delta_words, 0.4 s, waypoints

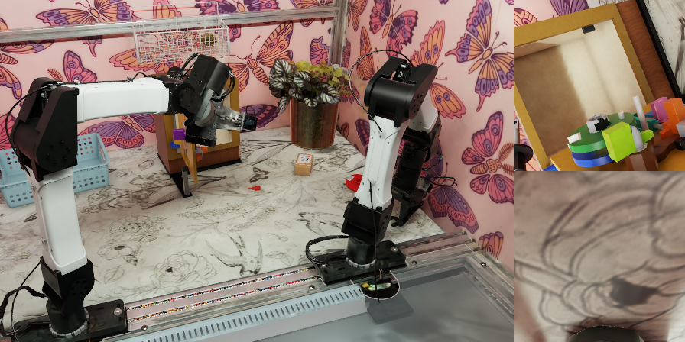R 345 697 955, -17 98 -13, 59 0 -81, 52. L -115 450 1003, 2 53 85, -19 83 -52, 82. Camera 715, 0 51 86, 100 0 0

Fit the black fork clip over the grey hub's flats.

R left 1 down 1 near 1 tipaway 0 close 52 L right 0 tipaway 0 close 1
